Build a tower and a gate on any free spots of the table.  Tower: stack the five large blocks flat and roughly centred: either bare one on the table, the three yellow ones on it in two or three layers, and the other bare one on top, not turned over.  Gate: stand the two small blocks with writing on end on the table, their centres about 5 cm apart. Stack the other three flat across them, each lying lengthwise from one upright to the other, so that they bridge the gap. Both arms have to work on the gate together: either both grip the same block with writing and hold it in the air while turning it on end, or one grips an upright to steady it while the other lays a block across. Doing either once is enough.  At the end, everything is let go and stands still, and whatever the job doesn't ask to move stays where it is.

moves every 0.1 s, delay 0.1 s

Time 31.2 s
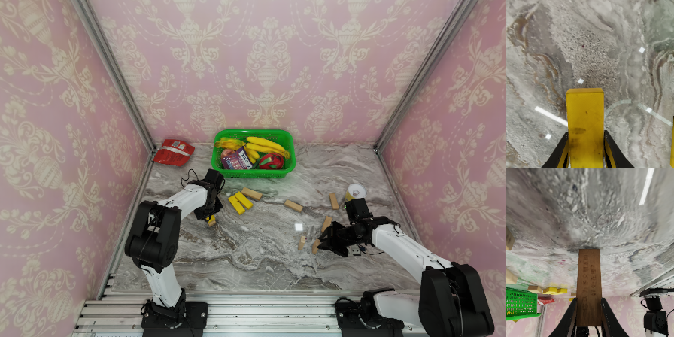C551 R558707332442581511480498402024 L454717368485596522585501552030

L501502498
R500500501501499500526 L501500500500500499525
R500500500500499500526 L500500500500500500525
R500500500500500500522 L500500499500500500523
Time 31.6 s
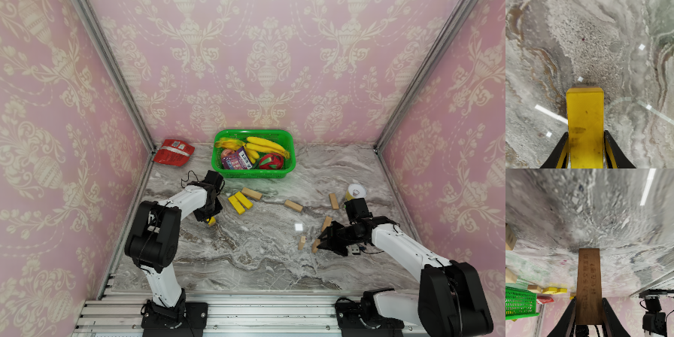C551 R558708333442581511481500402036 L454718367486597521586501552042

hold
hold
hold
hold
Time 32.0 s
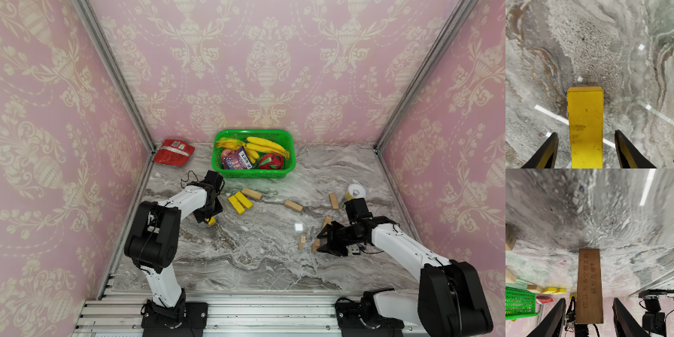C551 R558708333442581511481499402048 L454717367487597521586501552054

R504493499 L500492499
R507486498 L500484499
R507483499500495497500 L503481498501503501500
R504481500501489495500 L505479499503507502500
R503483500500483491500 L511481499504513502500
R505488497499479488500 L515484497505517503500
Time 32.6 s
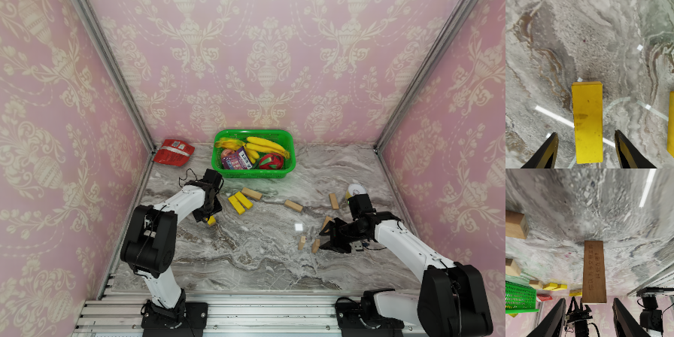C551 R560703334443581510485501401048 L454713366487596524587499549054

R507491495498477485500 L519488494505520504500
R507491494499475484500 L521492492505521505500
R508491496500474483500 L522493495506521505500
R508492498500474483500 L522493497507520504500
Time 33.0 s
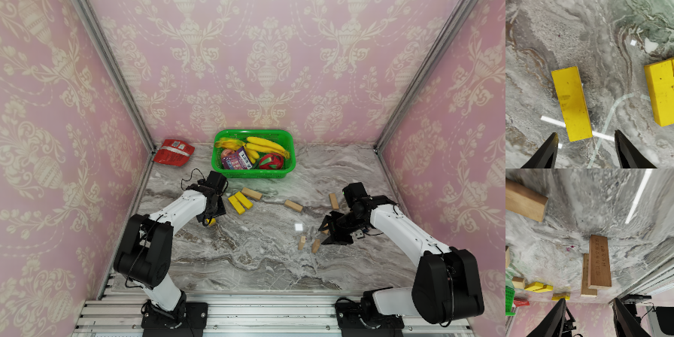C551 R560699336451587499506502400048 L460709363491595530595499532054

R509493501501474483500 L522493498508520504500
R509495502502474483500 L522493498509520503500
R509496503503474483500 L522493498510520503500
R508497505504474483500 L523493499510520502500
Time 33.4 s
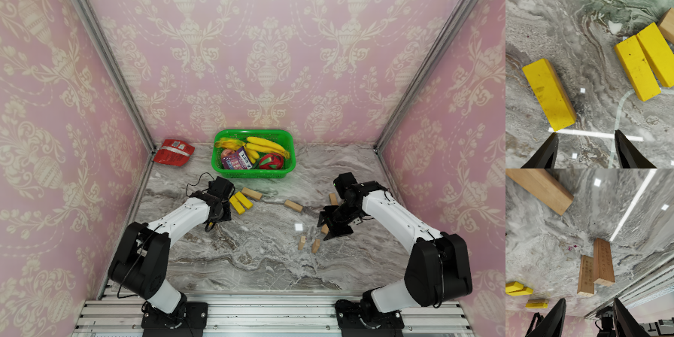C551 R560697338464593492530503405048 L467707360496593537599499512054

R508497507505474483500 L524493500510520502500
R508498509506474483505 L526493501510520501500
R508499510507475484505 L527493500510521500500
R508500511507475484500 L528494499510521499500
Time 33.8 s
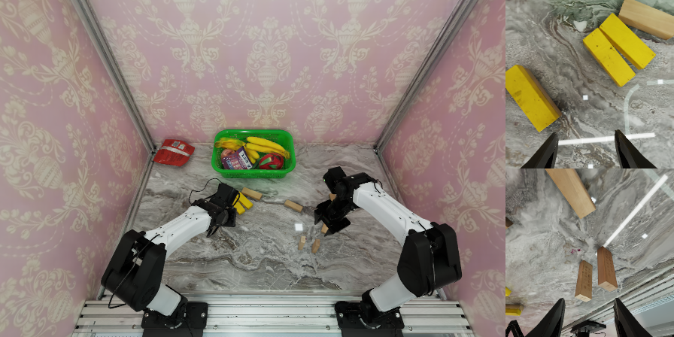C551 R559696341477597490553504415051 L474706358503590544600500492054

R508500513508475485500 L529493499509521498500
R507500514509474485500 L531493499509521497500
R506500515510474486500 L532493498509522497500
R505500517512474487500 L532494497509522496500
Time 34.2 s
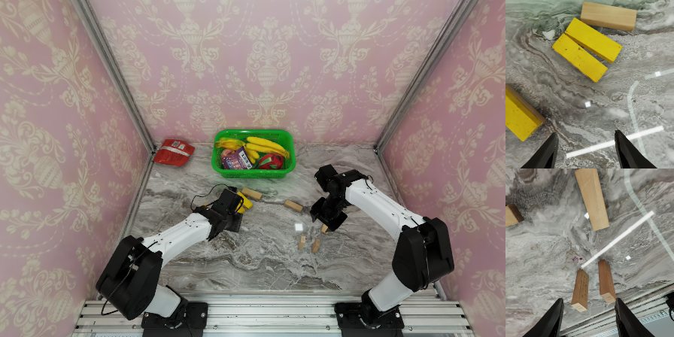C551 R560697344490599494572503430052 L480705356513587548596501472054

R504500520513474488500 L532494497509522496500
R503500522514474489500 L533493497509522495500
R502501522515474489500 L534492497509522494500
R502501522515474490500 L534492496509523493500
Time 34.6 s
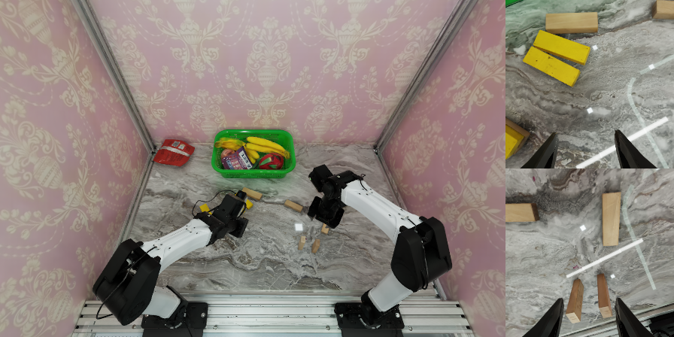C551 R559697348498600503587503450052 L487705353524584549589502454054

R502503520516474491500 L534492496509523493500
R502501520516474492500 L535492496509523493500
R500499521518474493500 L536491495509523492500
R498495523519474495500 L537491495508523492500
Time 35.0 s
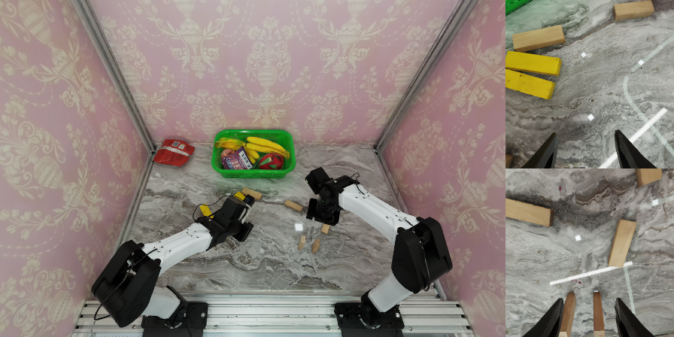C551 R560700352502599513596502473052 L494705351537580548578501437054

R497494524520474496500 L536493494508523492500
R496494524520474497500 L537494493507524492500
R496494525520474498500 L536497492506524492500
R496494525520474499500 L535500491505524492500
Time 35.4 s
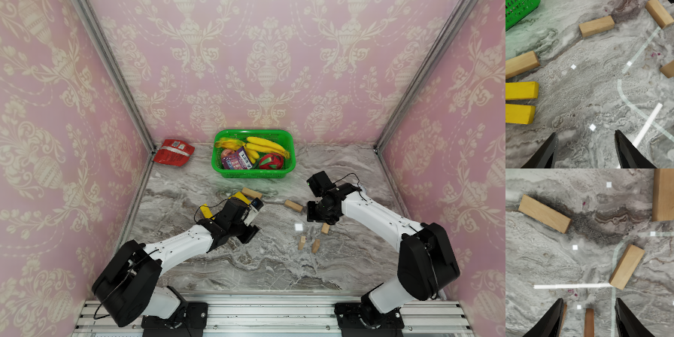C551 R559702355498596526600502498052 L502703349551574544564501423054

R494494526520474500500 L535500490505524492500
R493493526520474502500 L536500489505524491500
R491493526520473504500 L536500488504524491500
R490492525520473505500 L536499488504525491500
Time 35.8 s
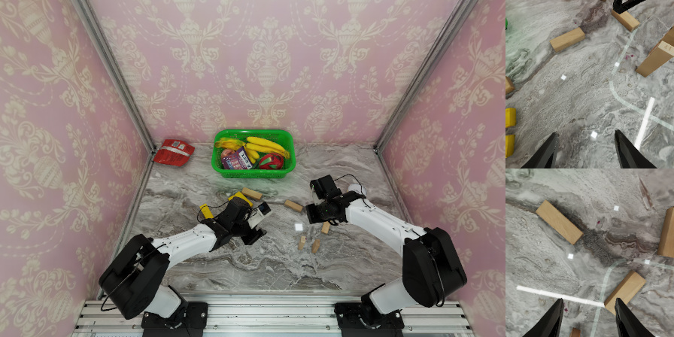C551 R559704359491592537597501523052 L509703347563570534547501412054

R488491525520473506500 L536498489504525490500
R487490524520472507500 L537494490504525489500
R486490524520472508500 L539491492505525488500
R486491523519472509500 L540489492505525488500
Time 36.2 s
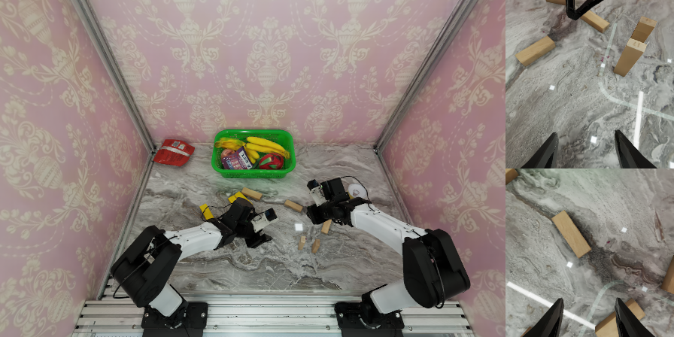C551 R558706364476586544589502545052 L516706343572566521529499404054

R484493521518471510500 L539491491504525488500
R484497519517471510500 L538493490503525488500
R484501516515471510500 L536495489502525488500
R484501514514471511500 L535496488502525488500
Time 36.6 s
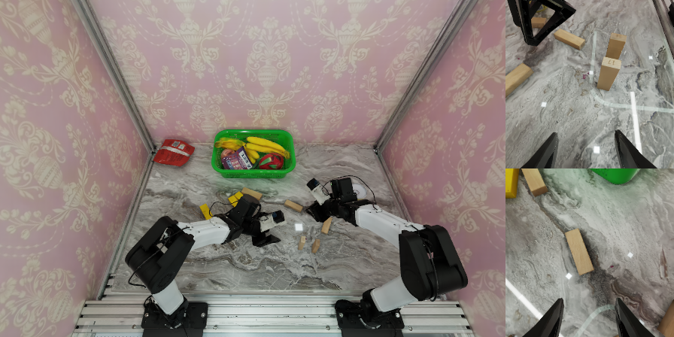C551 R557706369458578547576502565052 L524705341580560506508499400054

R485497510512478508500 L527495490501519490500
R486496508512479509500 L524497490501518490500
R486494508512480509500 L522499491500517491500
R489495507509484508500 L520500493500515492500
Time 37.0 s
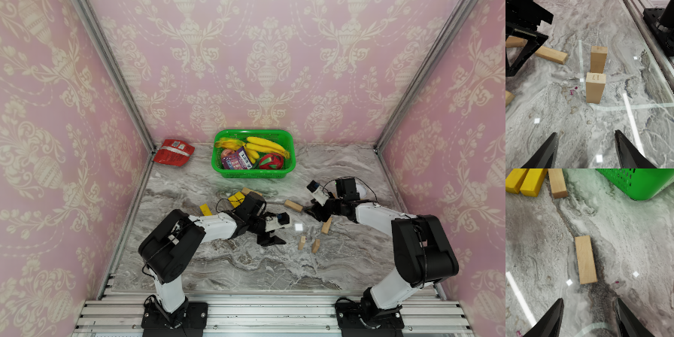C551 R555709371443570542561503579052 L530706339583555493492500400054

R491498507507489505500 L519502493500511494500
R490495508507493504500 L516502492500508495500
R490496510507495503500 L517503493500506496500
R491499510506497502500 L517504495500505496500
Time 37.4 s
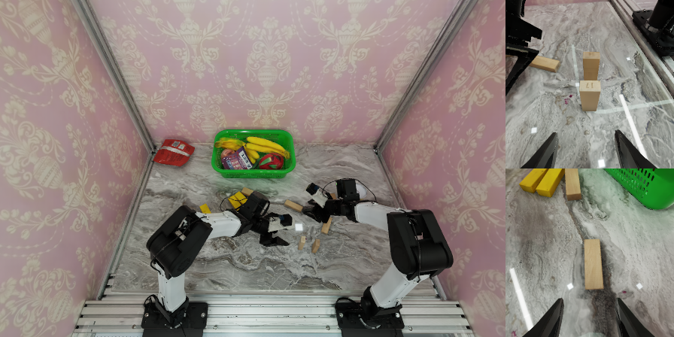C551 R554711371436567538553503584052 L533707338584552487485500401054

R492501510505498502500 L517505497500504497500
R493502508504498502500 L517504498500503497500
R493501506503498502500 L515502499500503497500
R493499505503498502500 L512501500499502497500
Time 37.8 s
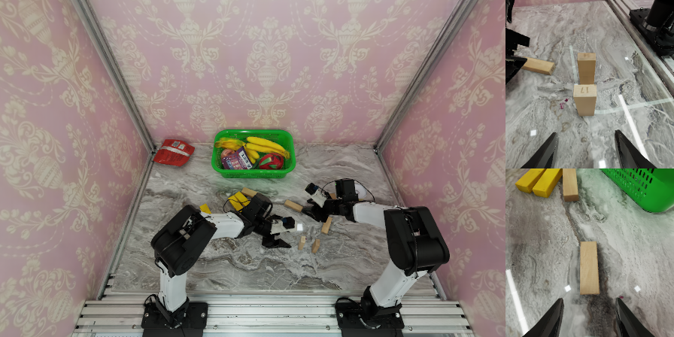C551 R553712372436566539553501585052 L535708337584552485483501402054

R493497504502498502500 L510500501499502497500
R493497503502498502500 L510501501499502497500
R494497502 L509501501
R494497502 L509501501
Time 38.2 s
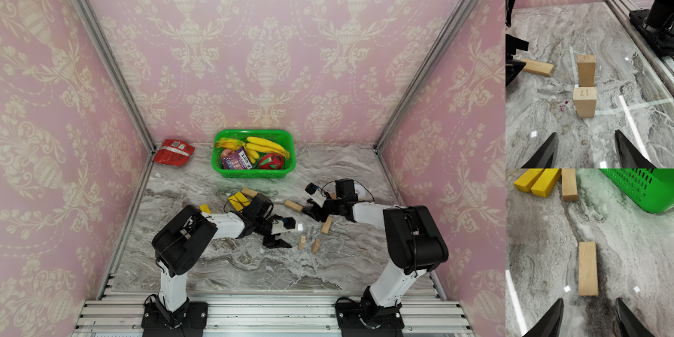C551 R553713373436565540553501585052 L536708337584551486482501402054

R495497502 L508500499
R496497503 L505499498
R498498503 L503498497
R499498503 L501499499
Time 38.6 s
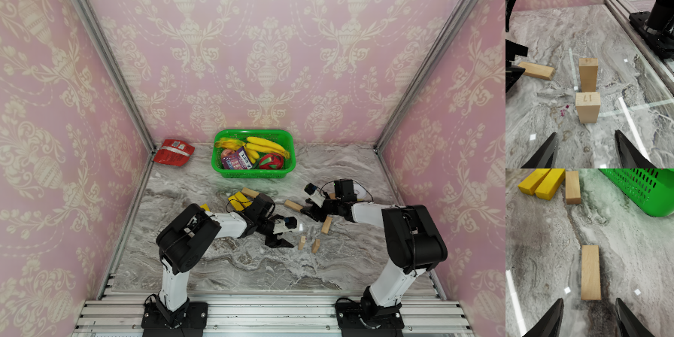C551 R552712373434564539551501586052 L538709337585550484481501402054

R500498502
R500498502
hold
hold
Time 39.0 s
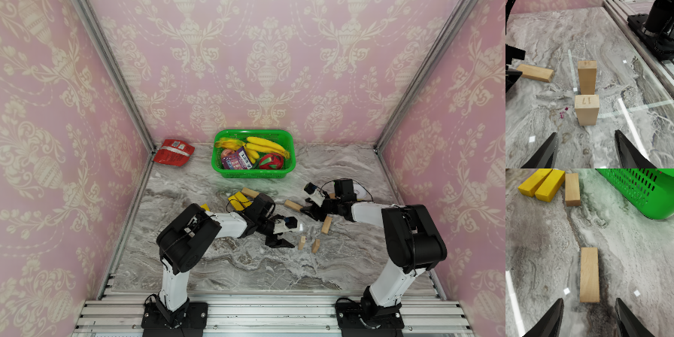C551 R551712373434564540551500586052 L538708337586549483481501402054

hold
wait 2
R497509501 L509507498500499501494
R492517504 L518514496500499501494
R491522505500500499500 L523517495
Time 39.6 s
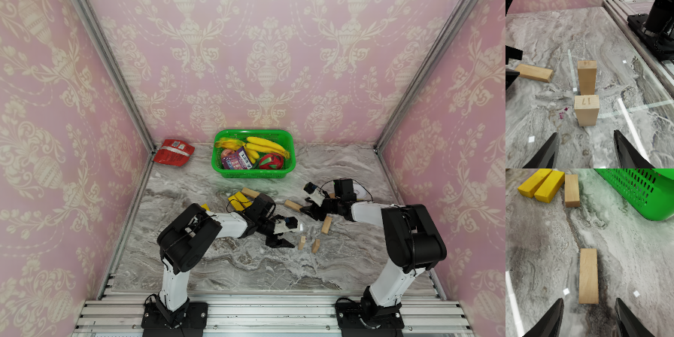C551 R551713374434564539551500586052 L539709336585549483480500402050

R492522506 L522516498
R496514507 L515509504503497500500
R499509507502502499500 L511504508504496499500
R501505506502502499500 L507501508504496499500
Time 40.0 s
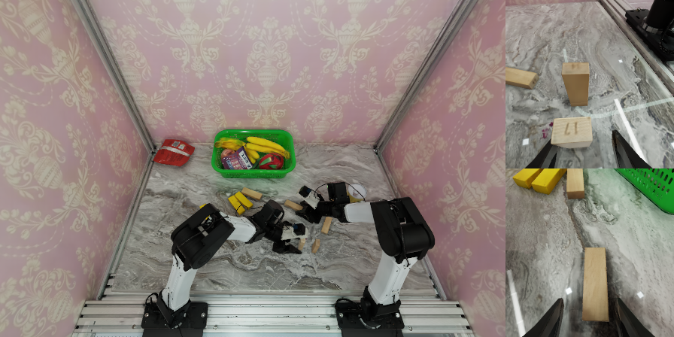C551 R548719374432564537549502587052 L545715333585549480478498402049

R502504505 L504500507503497500500
R502503504 L502501506502497500500
R503502503 L501501505502497501500
R503502502 L500502505502497501500
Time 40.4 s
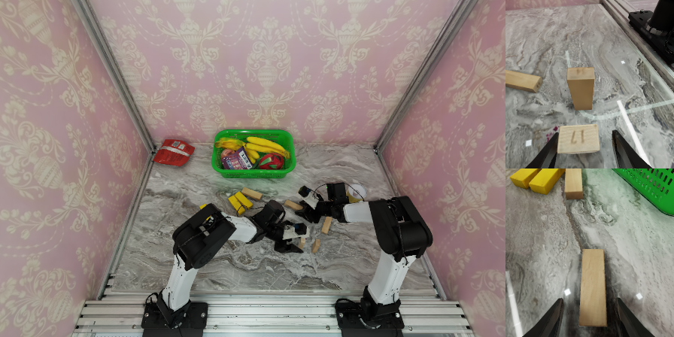C551 R547720375432563538549501587052 L546714334585549481479500402049

R503502502 L500502504502498501500
R503502502 L500502503
R502503501 L500501502
R501502500500501499460 L500501501501499501471
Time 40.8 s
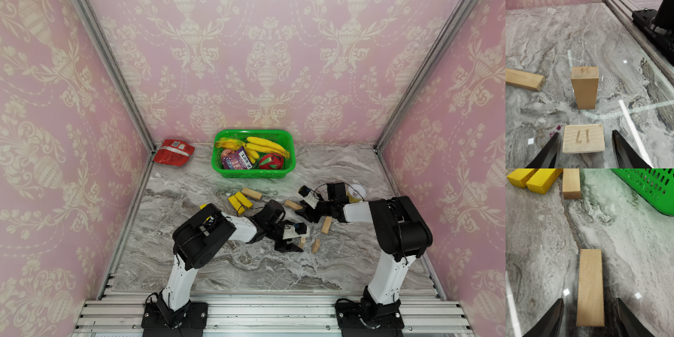C551 R548720375433563539550500587052 L546714335585549483480501402049

R501502500500500499460 L500501500500500500471
R500502499500500499465 L500500500500500500484
R500502498499500500476 L500500499500500500495
R500502498499500500476 L500500500500500500495
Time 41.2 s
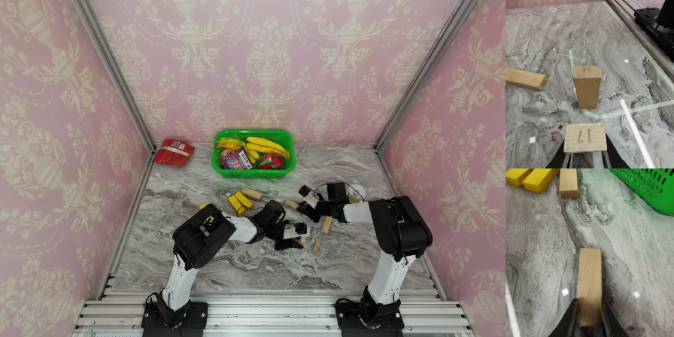C551 R548720376434564540551499586024 L546715335585550484481502402024

R500501498499500500476 L500500500500500500495
R501494497 L500500499500500500505
R502486497
R504474493499497500490
R506463490499494500490
R509453485501491500490
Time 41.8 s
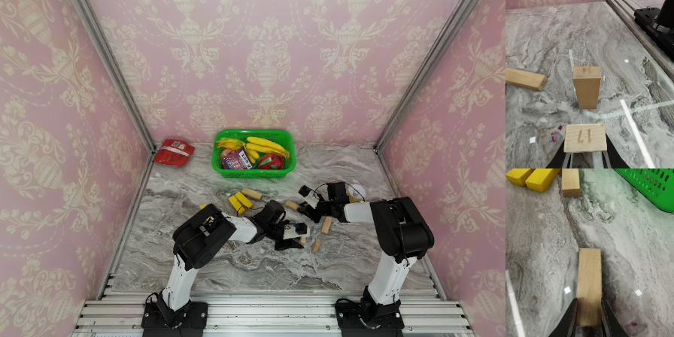C551 R548718374434565538550501586024 L546715335585550484481502402024

R511448480503488501490
R510456476502488501490
R510461470500488502490
R510463465499487502490
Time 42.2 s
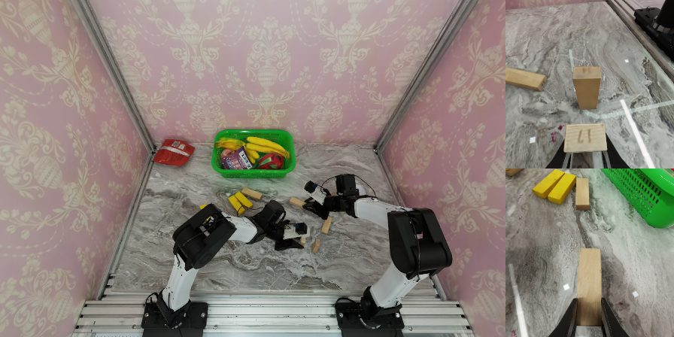C551 R552706371433566534544499590024 L547715335585550484481502402024

R511462464500487502490
R511460462501487503490
R510462459501486503490
R509465458500487503490
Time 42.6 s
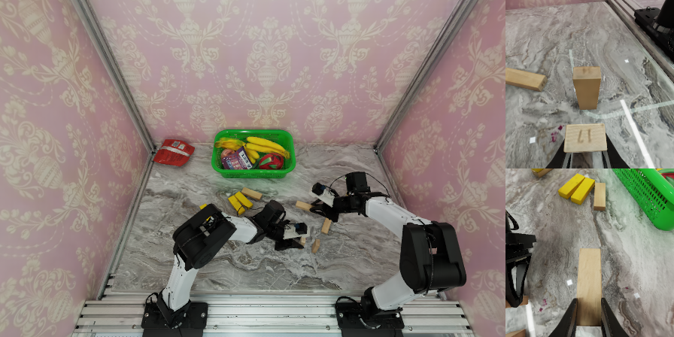C551 R556698362431567528536499593024 L547715335585550484481502402024

R505474468500489503490
R502481469500490504490
R500487470500491504490
R500489470501492504490
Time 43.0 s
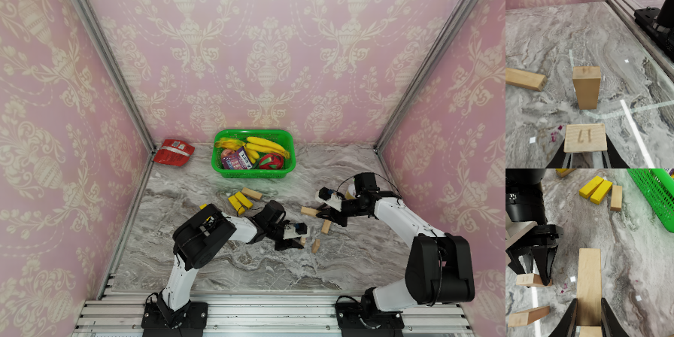C551 R559693354429567521528500596024 L547715335585550485481502402024

R499490471501492504490
R499492475500494504490
R498495479500495504490
R497497481500497505490
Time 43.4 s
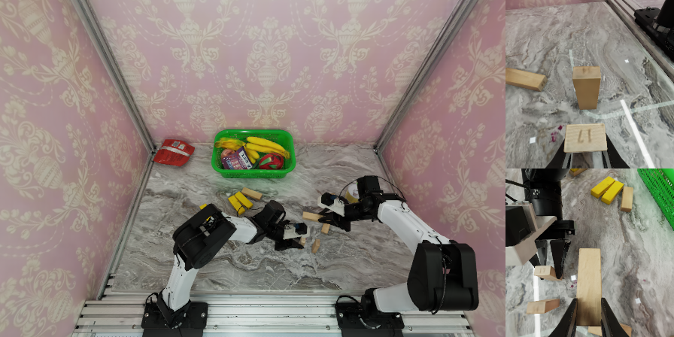C551 R560692349428567518523498597024 L547715335585550485481502402024

R496498482500498505490
R496497484501498505490
R496496487501498504490
R495495488502498504490
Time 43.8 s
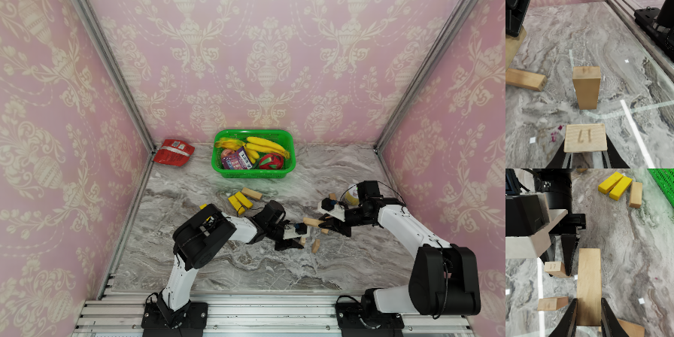C551 R559695345428567516522501597024 L547715335585550485481502402024

R496494490502499504490
R497493492502499504490
R497492494501499504490
R497492494501499504490
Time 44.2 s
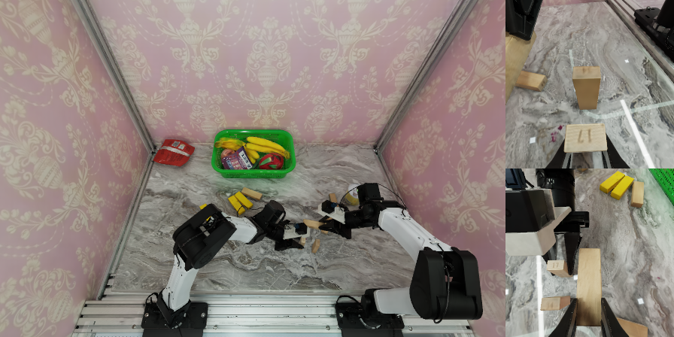C551 R559695344428567517522500597024 L547715335585550485481502402024

R497492494501499504490
R497492494501499504490
R497493495500499504490
R498496496500499503490
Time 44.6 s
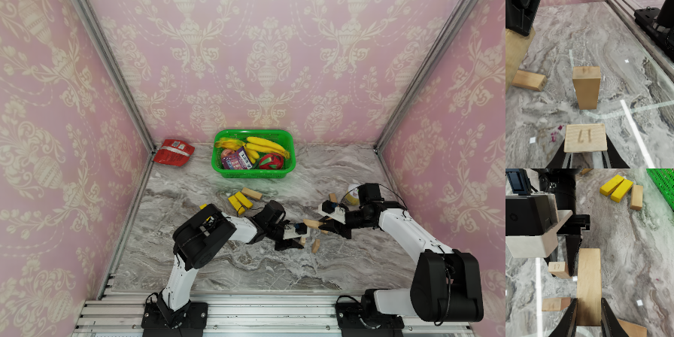C551 R559694344427566517522499598024 L547715335585550485481502402024

R499498497
R499500497
R500500498
hold
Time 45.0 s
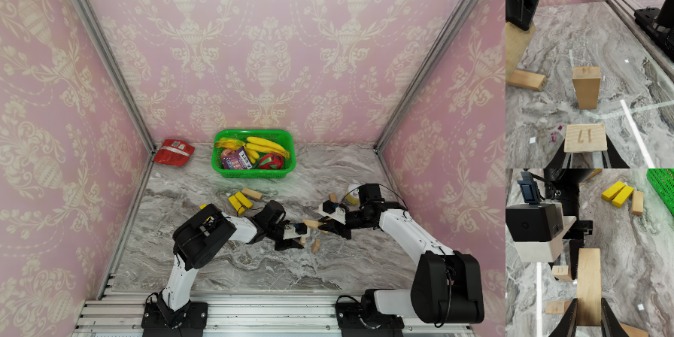C551 R558693343425564517521499598024 L547715335585550485481502402024

hold
hold
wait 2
R498508489
R496516477
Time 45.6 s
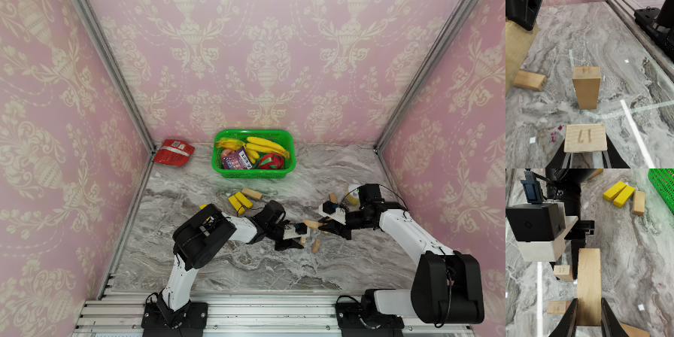C551 R558693343425564516521499598024 L547715335585550485481502402024

R496520473
R496517479501502500490
R496511490
R497507496
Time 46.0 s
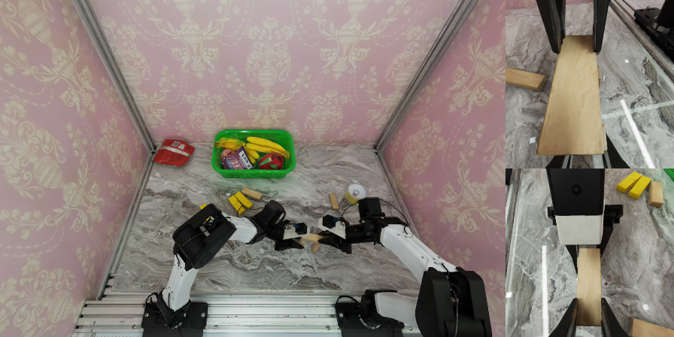C551 R557699333425564515521501598024 L547715335585550485481502402024

R498503501
R499502503
R499501503
R499501503
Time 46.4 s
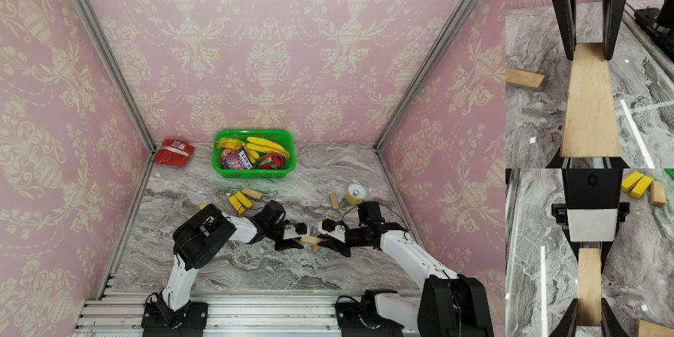C551 R557700332425564517521499598024 L547715335585550485481502402024

R499501503
R500502502
R501503502
R501505501
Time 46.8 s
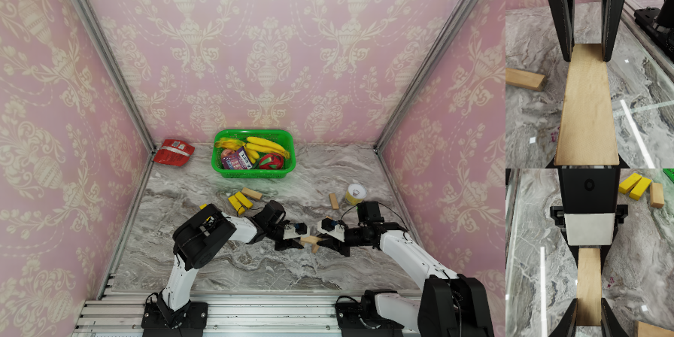C551 R556700332425563517522499598024 L547715335585550485481502402024

R501506501
R501506500
R501505501
R501504500
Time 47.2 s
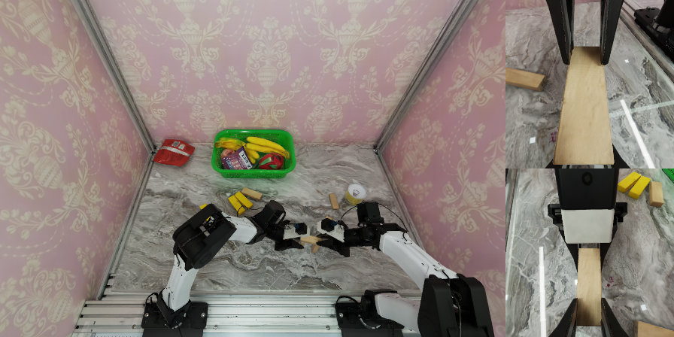C551 R557701332425563518522499597024 L547715335585550485481502402024

R501504500
R501504500
R501504500499500499526
R501503499499500499526
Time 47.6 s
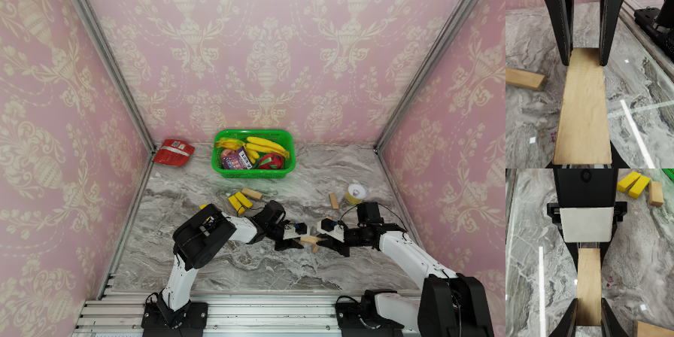C551 R557701332425563518522499597025 L547715335585550485481502402024

R501502499499500499522
hold
hold
hold
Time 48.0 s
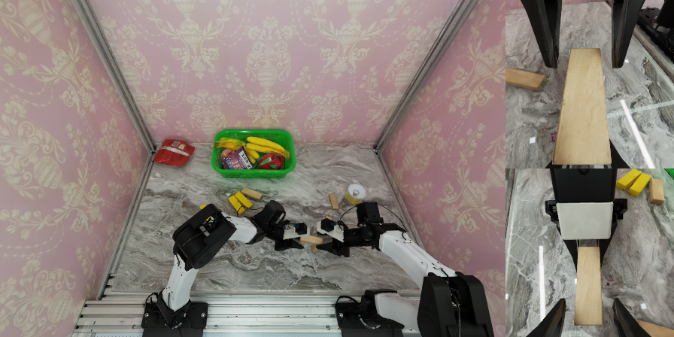C551 R557702333425564518522499597048 L546715335585550485481502402024

R502492499
R504485499
R505481500498504499500 L499500500499500500530
R504478503498508498500 L500500500499500500530
R505478505495515497500 L501498502500500499519
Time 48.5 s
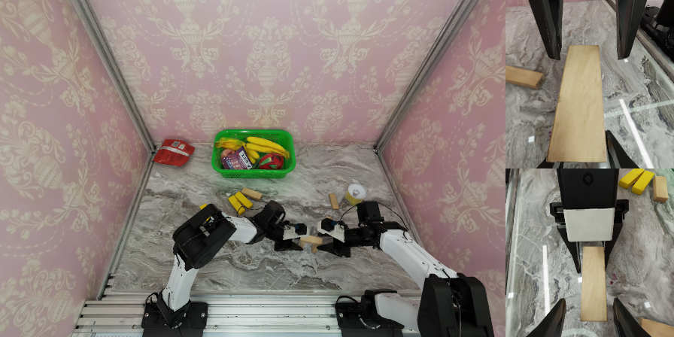C551 R557700331426565516523502597048 L546716334585551484481500402044

R506479506492520496500 L504494504502500498500
R507479509490523495500 L495488506502500497500
R509479512489524495500 L486482508502500497500
R511483515488526495500 L480478510502499499500
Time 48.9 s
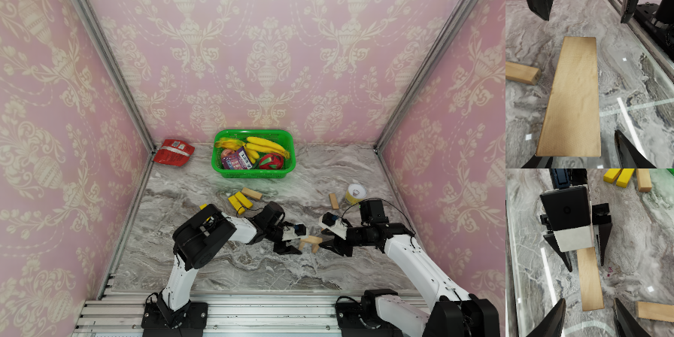C551 R559695332432570523539508592048 L545716334584551483481499402054

R513486517488526495500 L477475512502498500500
R513491518488526494505 L472477515502498502500
R513492519489526494505 L467483516500497505500
R512496520489526494500 L461488519499496507489
